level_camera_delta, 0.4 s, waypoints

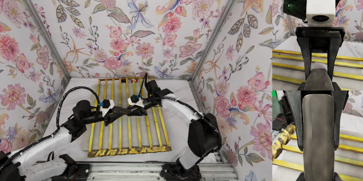R -32 610 375, -89 39 -23, -28 -7 96, 31. L -76 583 359, 93 15 32, 32 6 -95, 34. Camera 842, 1 75 66, 100 -1 0

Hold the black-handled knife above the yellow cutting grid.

R500500499498500499469 L500499500500500500521
